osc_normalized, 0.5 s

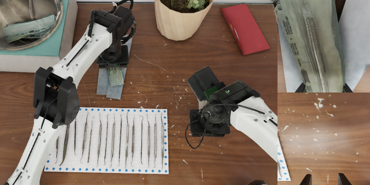R 205 -198 88, -1 1 -100, -3 -100 -1, 36. L 451 73 21, 0 2 -100, 7 -100 -2, 45. Camera -2 -1 850, 40 -1 -92, -1 -100 1

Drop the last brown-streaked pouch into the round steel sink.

[0.000, 0.000, 0.000, 0.000, 0.000, 0.000, 0.23, 0.005, 0.010, 0.232, 0.219, -0.207, -0.464, 1.00]
